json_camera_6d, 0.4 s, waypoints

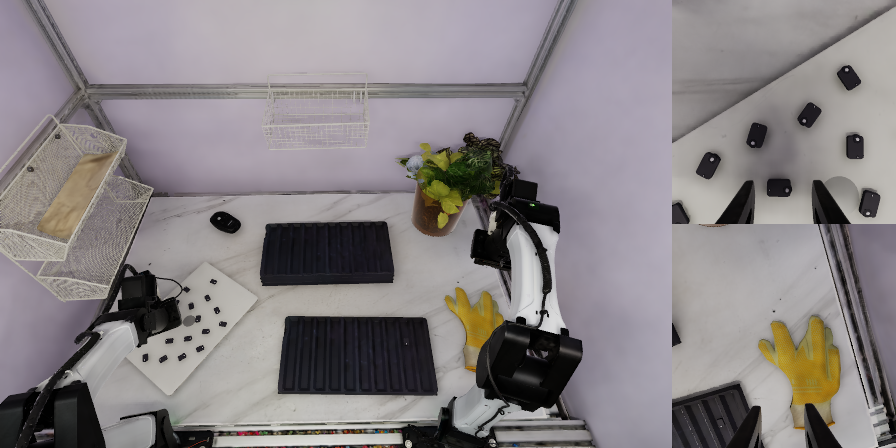R 344 84 827, 8 39 92, 96 22 -18, 27. L -428 235 909, -18 20 96, 92 -30 23, 33. Camera 905, 0 -63 -77
{"right": {"position": [0.344, 0.084, 0.827], "rotation": [0.273, -0.894, 0.357, 0.959, 0.221, -0.179], "gripper": 0.027}, "left": {"position": [-0.428, 0.235, 0.909], "rotation": [-0.338, -0.932, 0.128, 0.924, -0.304, 0.230], "gripper": 0.033}}

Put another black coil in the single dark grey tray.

{"right": {"position": [0.344, 0.084, 0.827], "rotation": [0.274, -0.893, 0.357, 0.958, 0.222, -0.180], "gripper": 0.027}, "left": {"position": [-0.428, 0.253, 0.922], "rotation": [-0.344, -0.917, 0.203, 0.925, -0.293, 0.242], "gripper": 0.033}}
